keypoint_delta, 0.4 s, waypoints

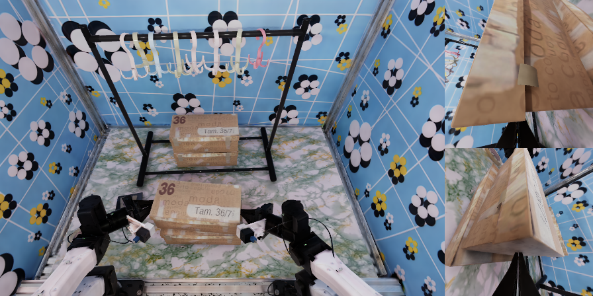R 62 728 327, -80 32 51, 4 -81 58, 0. L -232 718 355, 80 21 56, -4 95 -31, 0. Camera 879, -1 77 64, 100 1 0

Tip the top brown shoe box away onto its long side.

R495481499486485483486484482 L509489491520494468520494470
